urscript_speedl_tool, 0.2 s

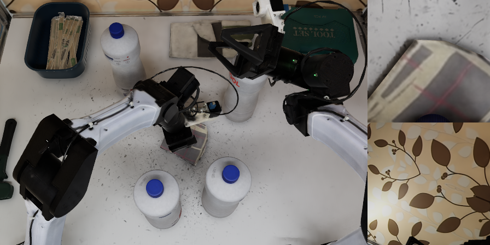R 62 490 368, -94 -27 20, -20 92 34, 75. L -9 828 334, 24 97 6, 28 -1 -96, 69. Camera 854, -1 92 40, 100 1 0

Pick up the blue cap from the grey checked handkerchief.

speedl(in_tool([0.000, 0.000, 0.000, 0.00, 0.00, 0.00]), a=5) # right
rq_move(42) # right
speedl(in_tool([-0.003, 0.001, 0.005, 0.00, 0.00, 0.00]), a=5) # left
rq_move(71) # left
